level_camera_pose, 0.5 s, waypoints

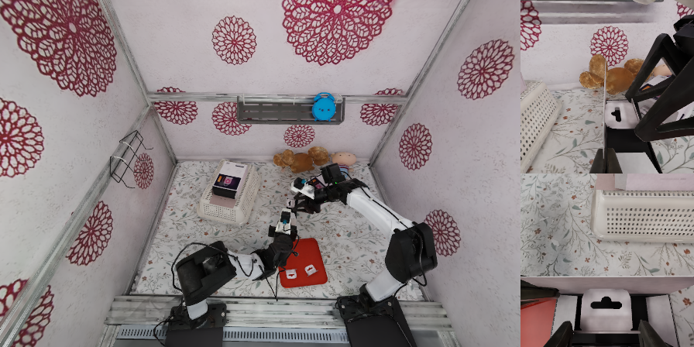R 146 739 470, -75 65 12, 20 4 98, 50. L 96 750 422, 20 7 98, 98 2 -20, 2. Camera 937, 0 76 65, 100 0 0
R536685368425565512520504598050 L524687355520507598598502480002

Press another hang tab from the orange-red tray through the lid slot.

R536684369425565514520502598044 L524688355521506598598501479000
